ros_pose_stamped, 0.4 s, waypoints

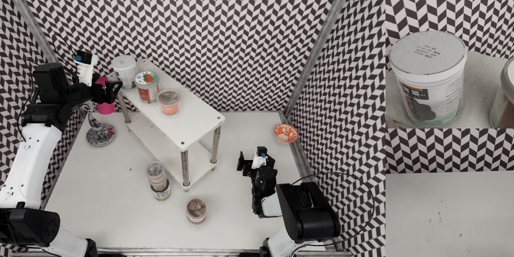R 377 -297 127, 98 -4 -18, -4 -100 0, 90. L 466 234 445, 88 -41 -25, -42 -91 -1, 89. Camera -107 -48 883, 64 0 -77, 0 -100 -1
right_pose: {position: {x: 0.3772, y: -0.2965, z: 0.1268}, orientation: {x: 0.768, y: -0.015, z: 0.641, w: 0.010}}
right_gripper: {position: 0.0904}
left_pose: {position: {x: 0.4661, y: 0.2343, z: 0.4453}, orientation: {x: 0.772, y: -0.173, z: 0.597, w: 0.128}}
left_gripper: {position: 0.0894}

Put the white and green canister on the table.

right_pose: {position: {x: 0.3772, y: -0.2965, z: 0.1269}, orientation: {x: 0.768, y: -0.015, z: 0.641, w: 0.010}}
left_pose: {position: {x: 0.4889, y: 0.2451, z: 0.4508}, orientation: {x: 0.773, y: -0.179, z: 0.593, w: 0.135}}
left_gripper: {position: 0.0904}
